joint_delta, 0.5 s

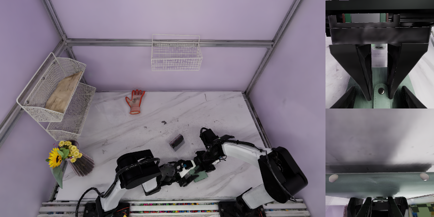R joints 27 89 45 -42 -30 98, 178 -113 33, -19 47 -86, -94 -35 1, 21. L joints -64 122 30 76 6 2, 175 -101 30, 33 -90 -28, -94 -34 0, 65. Camera -114 67 889, 63 -2 -78, -1 -100 1

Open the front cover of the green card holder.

R496490507482479495487 L500505497475503501499
